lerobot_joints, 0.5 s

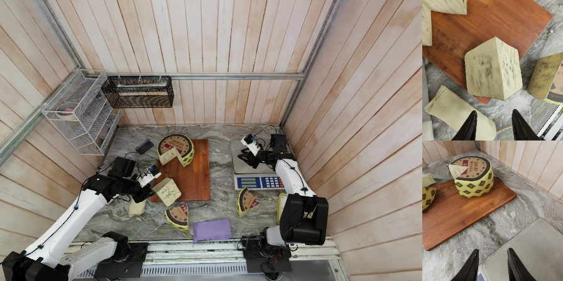R joints -8 83 60 -28 -50 -44, 367 -225 197, 50 71 -50, 82 -58 -1, 31. L joints -17 60 52 -57 16 31, 215 192 155, 30 -38 -87, -78 -63 1, 43. Camera -114 -66 890, 63 -2 -77, -2 -100 0
{"right_j1.pos": -7.7, "right_j2.pos": 83.4, "right_j3.pos": 60.3, "right_j4.pos": -28.0, "right_j5.pos": -49.8, "right_j6.pos": -43.7, "right_grip.pos": 32, "left_j1.pos": -16.7, "left_j2.pos": 60.2, "left_j3.pos": 51.6, "left_j4.pos": -56.6, "left_j5.pos": 15.7, "left_j6.pos": 30.6, "left_grip.pos": 45}

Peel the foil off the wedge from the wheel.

{"right_j1.pos": -7.7, "right_j2.pos": 83.4, "right_j3.pos": 60.3, "right_j4.pos": -28.0, "right_j5.pos": -49.8, "right_j6.pos": -43.7, "right_grip.pos": 32, "left_j1.pos": -23.1, "left_j2.pos": 59.1, "left_j3.pos": 46.2, "left_j4.pos": -50.4, "left_j5.pos": 10.5, "left_j6.pos": 19.8, "left_grip.pos": 46}
